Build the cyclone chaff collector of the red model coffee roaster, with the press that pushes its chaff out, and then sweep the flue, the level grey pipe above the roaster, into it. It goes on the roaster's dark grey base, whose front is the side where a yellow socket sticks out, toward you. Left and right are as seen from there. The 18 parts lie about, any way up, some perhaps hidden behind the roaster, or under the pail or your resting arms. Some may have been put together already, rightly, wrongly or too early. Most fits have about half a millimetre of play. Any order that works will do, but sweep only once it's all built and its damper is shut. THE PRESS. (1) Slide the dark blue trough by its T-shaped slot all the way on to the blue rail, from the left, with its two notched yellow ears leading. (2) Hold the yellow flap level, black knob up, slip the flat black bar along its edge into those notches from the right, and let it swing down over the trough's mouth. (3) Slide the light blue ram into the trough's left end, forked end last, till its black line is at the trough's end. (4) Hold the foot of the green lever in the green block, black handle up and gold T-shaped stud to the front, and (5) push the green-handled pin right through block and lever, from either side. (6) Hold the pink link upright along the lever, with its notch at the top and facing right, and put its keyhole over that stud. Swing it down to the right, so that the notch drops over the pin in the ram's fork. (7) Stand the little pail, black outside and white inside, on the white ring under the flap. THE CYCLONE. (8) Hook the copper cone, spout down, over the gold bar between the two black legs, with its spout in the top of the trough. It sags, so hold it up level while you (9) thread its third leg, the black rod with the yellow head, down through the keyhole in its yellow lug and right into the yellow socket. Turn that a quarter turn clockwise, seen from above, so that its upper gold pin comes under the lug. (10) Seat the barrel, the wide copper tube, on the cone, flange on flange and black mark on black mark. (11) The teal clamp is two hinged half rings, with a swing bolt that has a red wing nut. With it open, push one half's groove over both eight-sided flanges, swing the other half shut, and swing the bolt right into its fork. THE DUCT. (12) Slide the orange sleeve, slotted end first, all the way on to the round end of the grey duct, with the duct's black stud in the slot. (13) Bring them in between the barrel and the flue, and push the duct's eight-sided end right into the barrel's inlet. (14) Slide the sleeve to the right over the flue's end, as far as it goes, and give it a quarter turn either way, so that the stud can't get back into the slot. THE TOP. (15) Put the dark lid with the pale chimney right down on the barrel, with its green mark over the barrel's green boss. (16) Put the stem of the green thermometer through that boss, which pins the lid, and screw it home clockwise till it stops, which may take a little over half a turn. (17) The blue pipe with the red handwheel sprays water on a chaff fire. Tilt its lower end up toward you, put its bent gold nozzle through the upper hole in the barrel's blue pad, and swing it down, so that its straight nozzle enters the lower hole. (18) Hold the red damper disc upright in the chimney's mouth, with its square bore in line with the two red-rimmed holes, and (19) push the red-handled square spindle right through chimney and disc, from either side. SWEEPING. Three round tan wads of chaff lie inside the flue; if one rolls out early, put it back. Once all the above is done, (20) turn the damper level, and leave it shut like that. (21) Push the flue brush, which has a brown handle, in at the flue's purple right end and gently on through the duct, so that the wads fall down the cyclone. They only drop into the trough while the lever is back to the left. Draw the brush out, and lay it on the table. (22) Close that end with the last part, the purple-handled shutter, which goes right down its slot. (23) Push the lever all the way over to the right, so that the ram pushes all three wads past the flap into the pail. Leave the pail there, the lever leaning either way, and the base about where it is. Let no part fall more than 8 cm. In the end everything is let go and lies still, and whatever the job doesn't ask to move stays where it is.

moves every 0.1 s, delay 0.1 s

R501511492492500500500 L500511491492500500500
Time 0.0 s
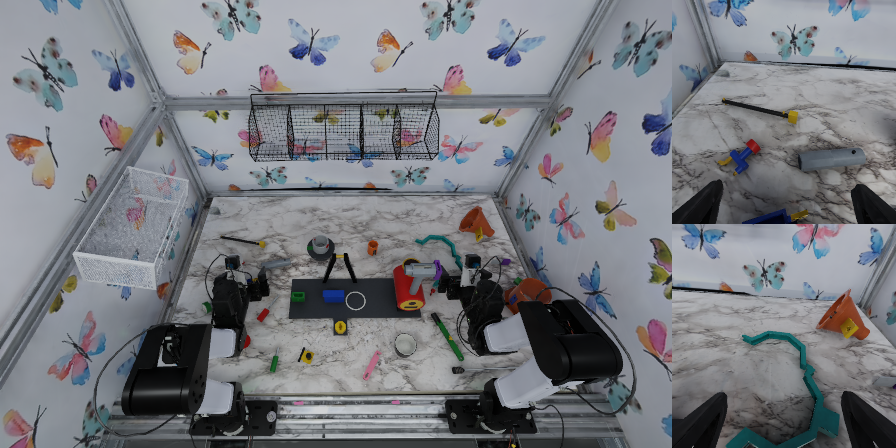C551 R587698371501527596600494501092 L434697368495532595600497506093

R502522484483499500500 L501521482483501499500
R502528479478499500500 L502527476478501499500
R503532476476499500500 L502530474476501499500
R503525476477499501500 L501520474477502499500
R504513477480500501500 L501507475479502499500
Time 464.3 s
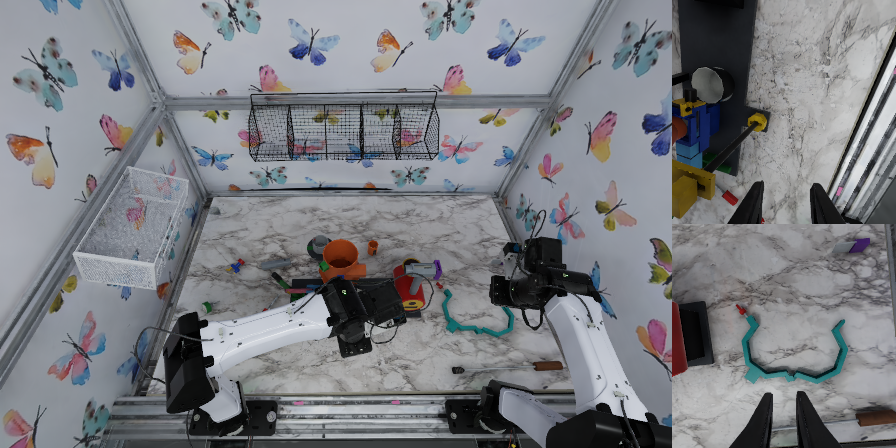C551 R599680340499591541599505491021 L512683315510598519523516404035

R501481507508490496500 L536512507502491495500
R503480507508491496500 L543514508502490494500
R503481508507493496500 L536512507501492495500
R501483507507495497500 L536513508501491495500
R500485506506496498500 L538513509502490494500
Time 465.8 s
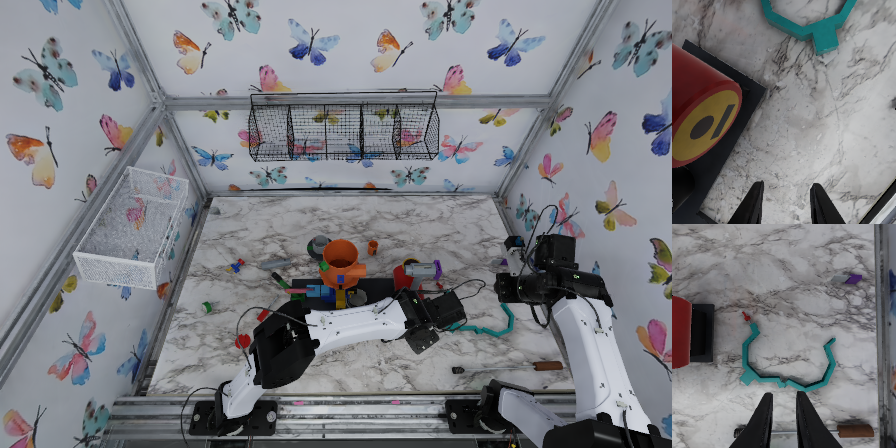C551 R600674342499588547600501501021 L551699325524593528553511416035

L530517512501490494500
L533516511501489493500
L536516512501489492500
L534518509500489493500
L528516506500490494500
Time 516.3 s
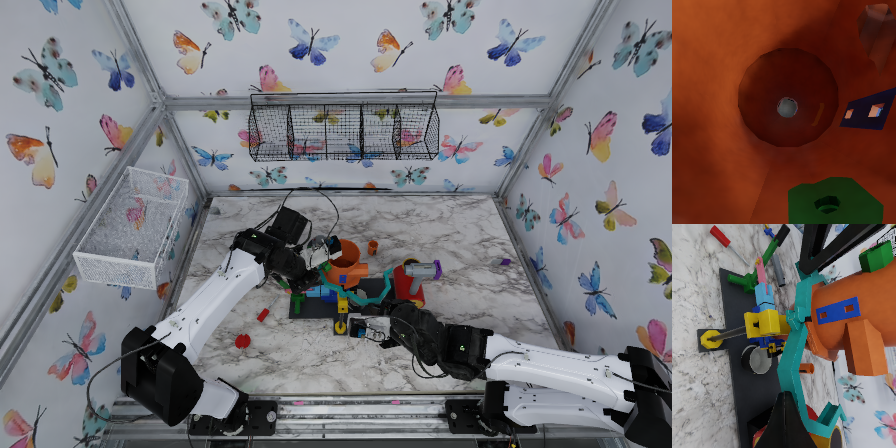C551 R519675330449552569514427566000 L487673347544588520542500409024

R502499507
R503500507
R503501507
R503501506
R503502506
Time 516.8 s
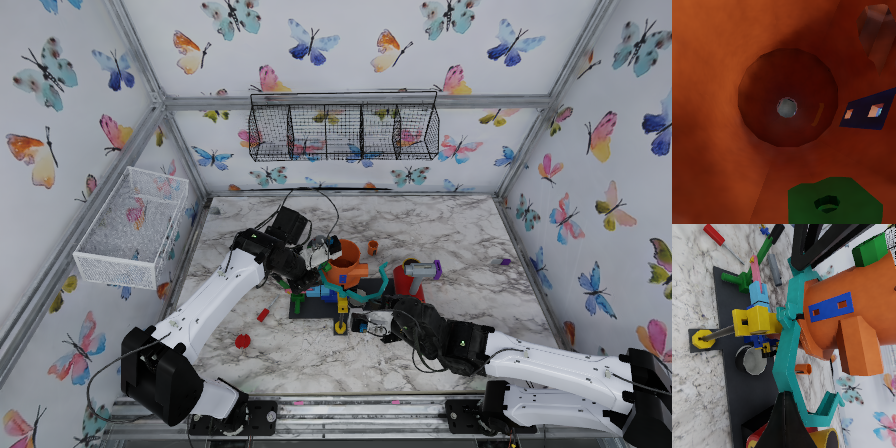C551 R520674332449551569515426566000 L487673347544588520542500409024

R503502507
R503502507
R503503507
R502504507
R502504507
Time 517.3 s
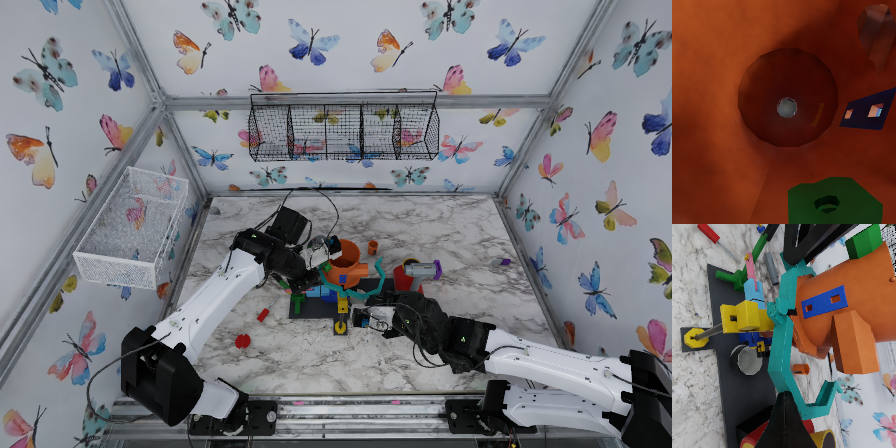C551 R521674335448551569515426566000 L487673347544588520542500409024

R501505508
R500505508
R500505507
R499504507
R498503508
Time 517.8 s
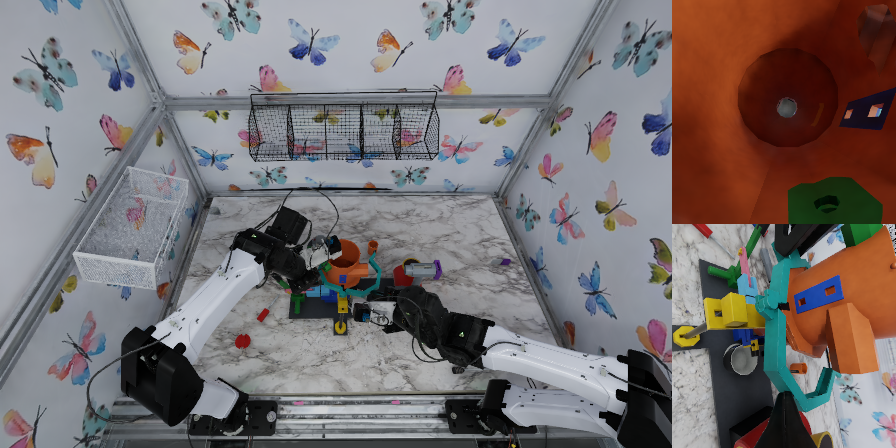C551 R521674338449551569516426566000 L487673347544588520542500409024

R498503508
R497501509
R496498509
R495497508
R494495509502498502500
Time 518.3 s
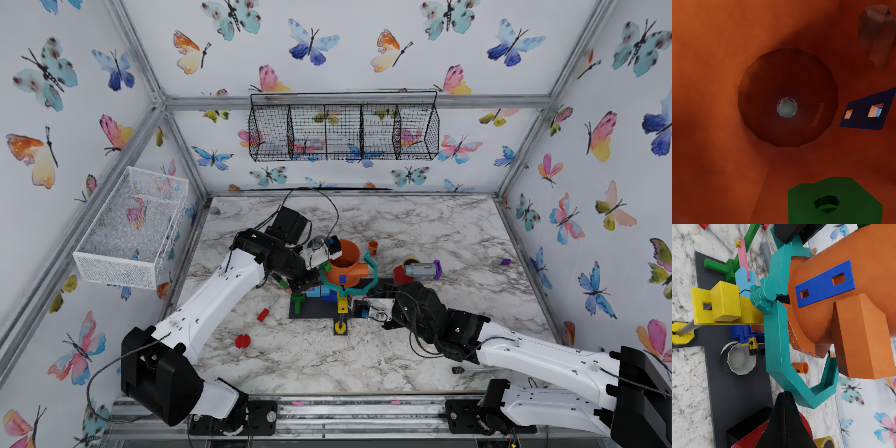C551 R521677341450552569514427566000 L487673347544588520542500409024

R493493510502498502500
R493492509502498503500
R493491509502498503500
R492491509503498503500
R492491508503498503500
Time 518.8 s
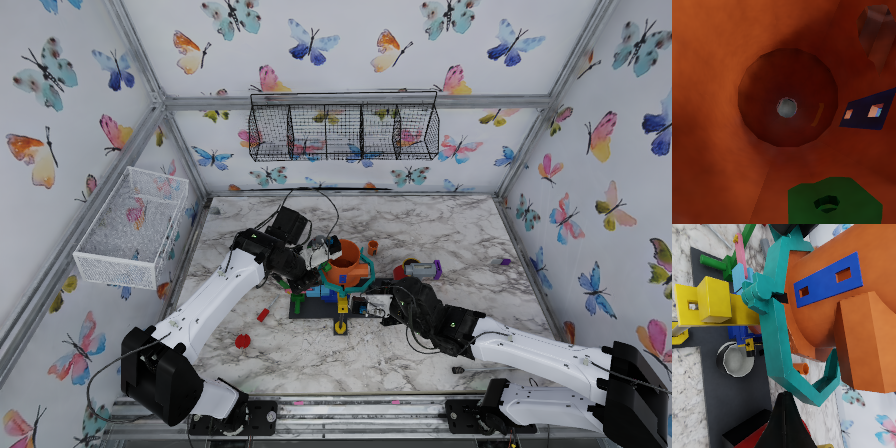C551 R521677343450553569514427567000 L487673347544588520542500409024

R493491507503498503500
R493490507502498503500
R493490508502498503500
R492490508502498503500
R492492507502498503500
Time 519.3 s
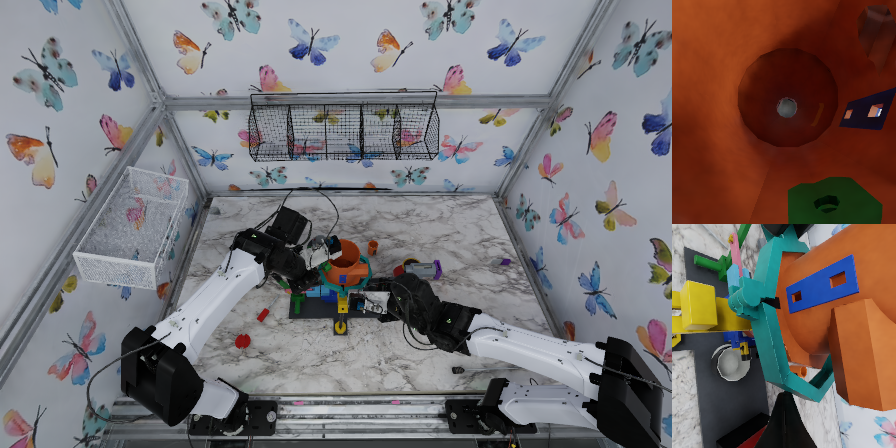C551 R520677345450553569514427566000 L487673347544588520542500409024

R493492507502498503500
R492492507502498503500
R492492507502498503500
R492492507502498503500
R492492507502498503500
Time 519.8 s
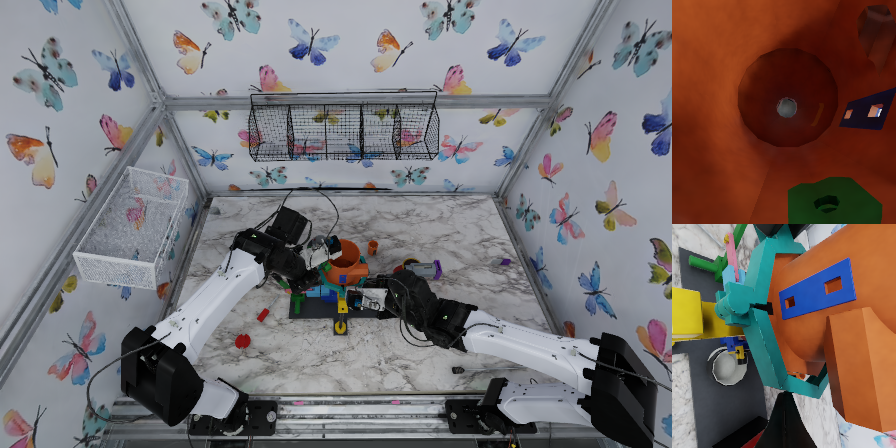C551 R518677346451553569514427566000 L487673347544588520542500409024

R492492505502498503500
R492492505502498503500
R493492504502498504500
R494492503502498504500
R494492503502498503500
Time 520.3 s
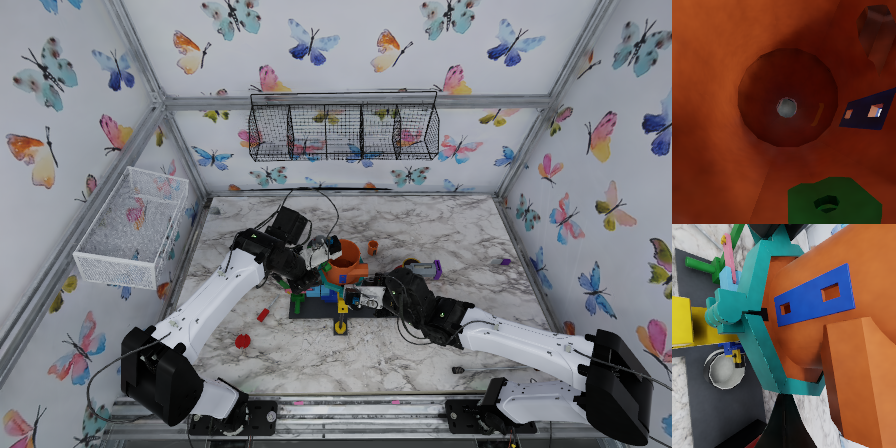C551 R517677347451553569514427566000 L487673347544588520542500409024

R495492503502498503500
R495492502502498503500
R495492502502498503500
R496494502502498502500
R497496501
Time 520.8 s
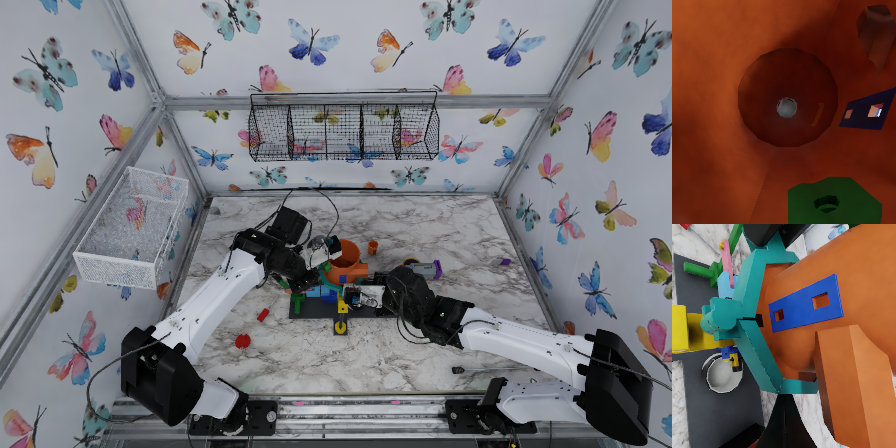C551 R517676348449552569514426566000 L487673347544588520542500409024

R498496501
R498496501
R498496501
R498497501
R498497501
R498497501
R498497501
R498497501
R498497501
R498497500 L501500500500500501514
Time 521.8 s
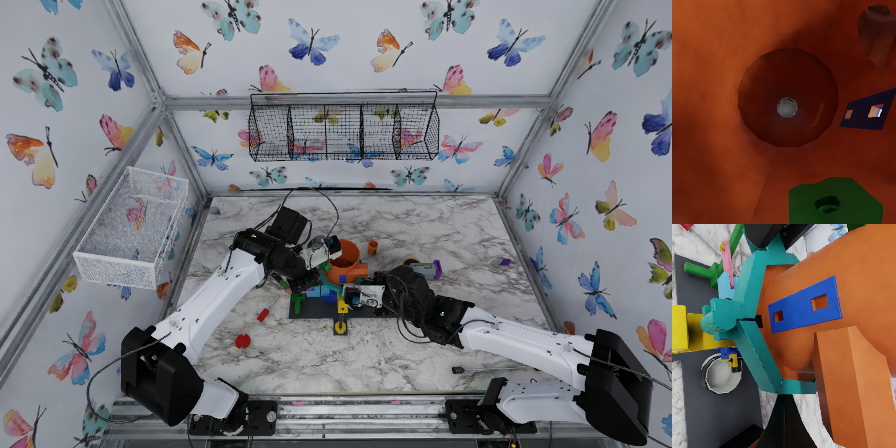C551 R516676348449551569514426566000 L487673347544588520542500409023

R498497500 L501500500500500501514
R499498500 L500500500500500501510
hold
R502503499 L499502502
R502503499 L499502502
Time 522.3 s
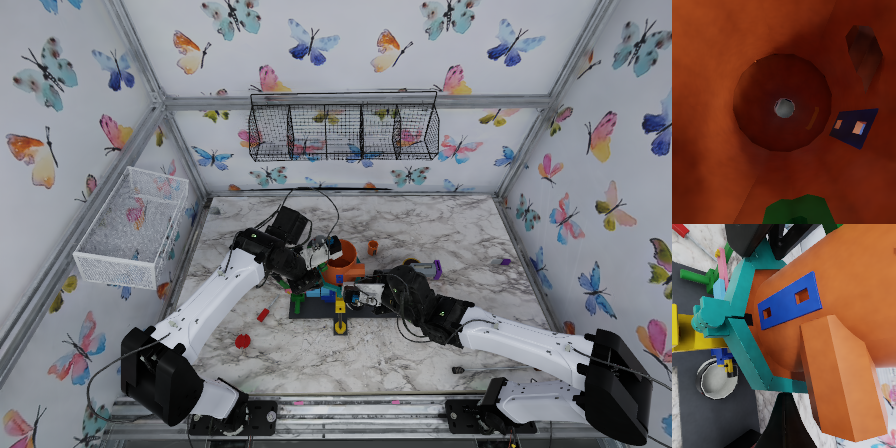C551 R516674348447549569515425565000 L488673346544588519542499409036

R502503499 L499502502
R502503499 L499502502
R502503499 L499502501
R502503499 L499502501
R502503499 L499501501
R502503499 L499501501
R502503499 L499501501
R502503499 L499501501
R502503499 L499501501
R502503499 L499501501
R502503499 L499501501
R502503500 L499501501
R502503500 L499501501
R502503499
R502503499
R502503499
R502502500
R501502499
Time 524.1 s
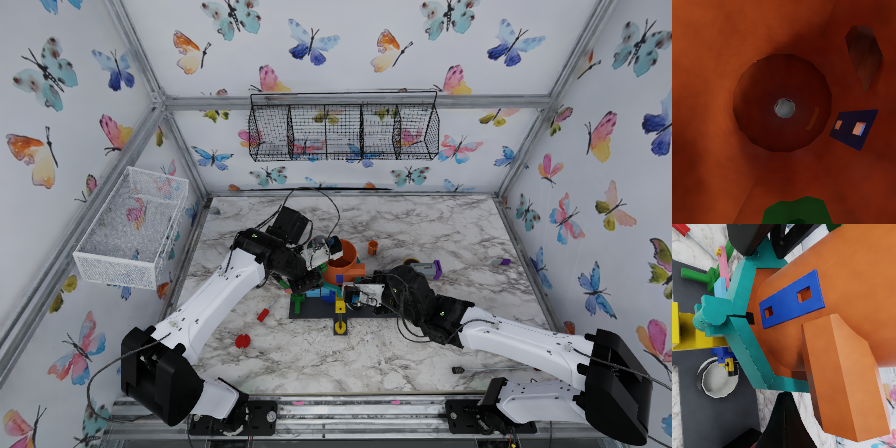C551 R516675348448550569515425565000 L488673346544588520541500409036

hold
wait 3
L494491499
L488482497500499500500
L488479496
L488479492
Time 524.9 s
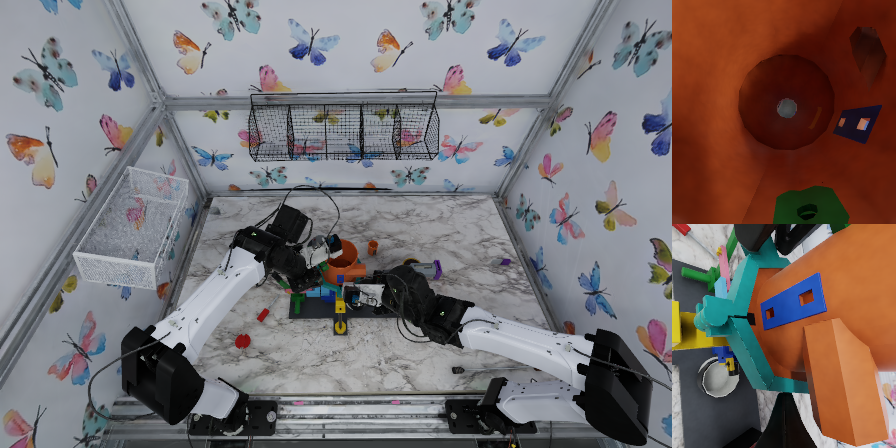C551 R516675348448550569515426565000 L487671347543588521542501409036

L491485490
L493490489
L495491490
L496491491
L497491492
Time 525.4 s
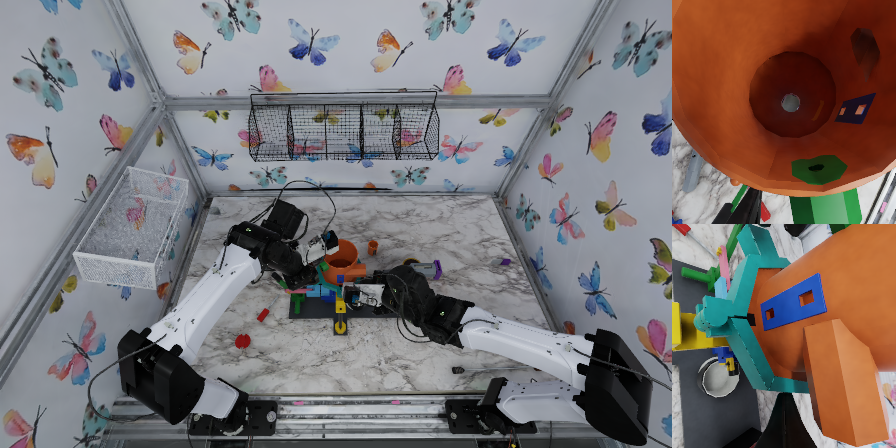C551 R516675348448550569515426565000 L485669347542589521543501410036

L497490492
L498490493
L499491494501501497500
L501494496
L502498498
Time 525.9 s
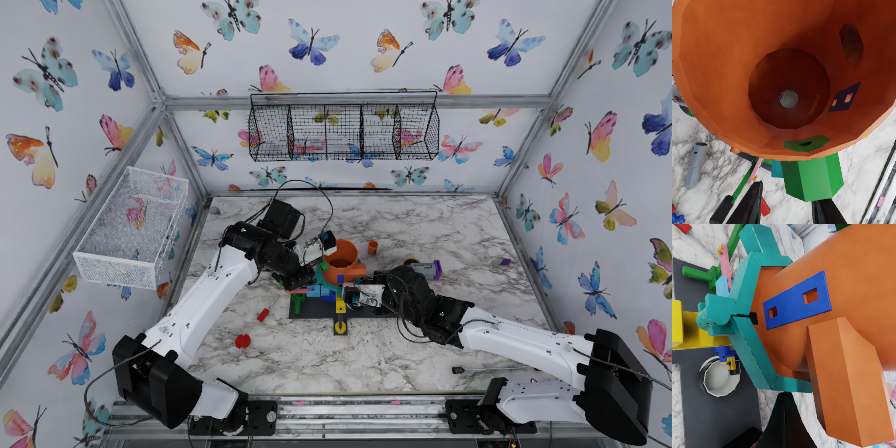C551 R516675348448550569514426565000 L484667346542588521543501410036

L502501499
L501502500
L501502500
L500502500
L500502500
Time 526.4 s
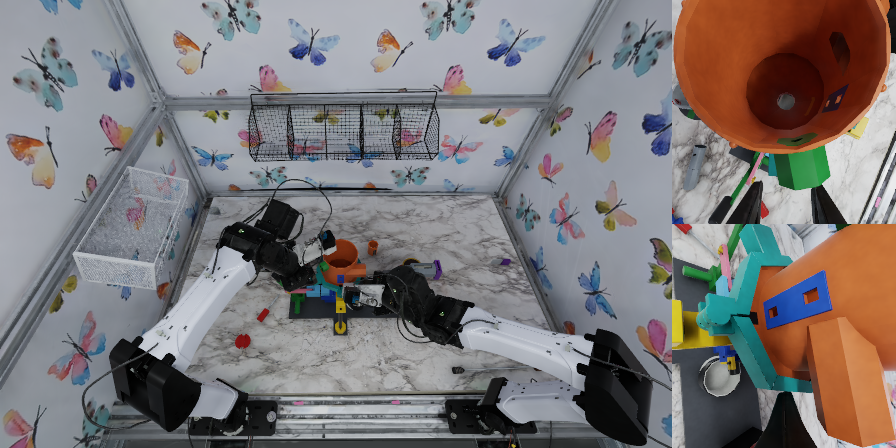C551 R516675348448550569514426565000 L484666345544587521542500409036

L500502500
L500502500
L500502500
L500502500
L500502500
L500502500
L500502500
L500502500
L500502500
L500502501
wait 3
R507502498 L490501507500495501464
R514504496499500499500 L480500514500489501464
R515501494498501499500 L474499519499482500486
R514498495497503499500 L474498521498478498500
R511498495497503499500 L484498519496478496500
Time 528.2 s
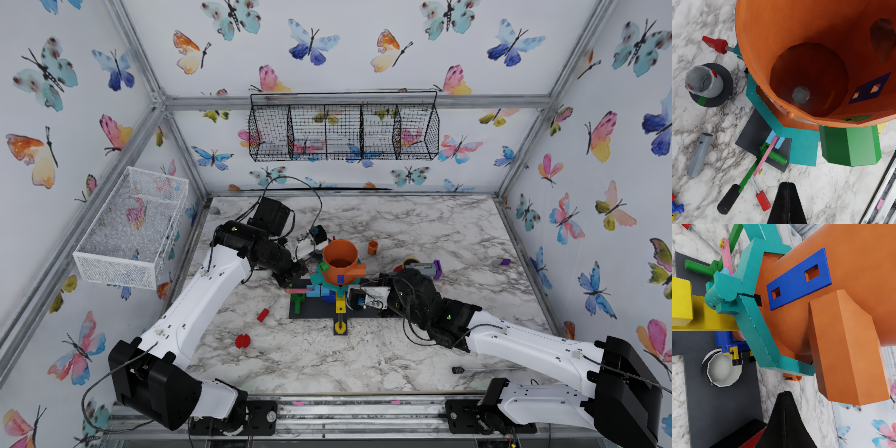C551 R519675347448550569515426565000 L479666349542588524552499414000

R511500495496503499500 L492498518494477494500
R511499495496503499500 L499499517493477493500
R511499494496504499500 L502497517492477492500
R515500493495505498500 L502495518493476491500
R518501492495506496500 L503493518493476491500
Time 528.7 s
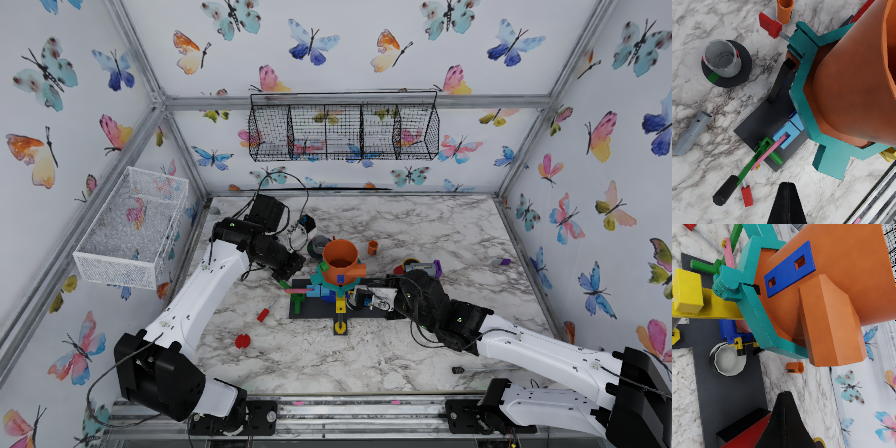C551 R523673344450552569518428567000 L477668353540588526572487432000

R525499489493508496500 L504492518493476490500
R530496486492510496500 L505491519493476490500
R533489484492512498500 L505492519493476489500
R533482483493513500500 L505492518492476489500
R533480484493513501500 L505493518492475489500
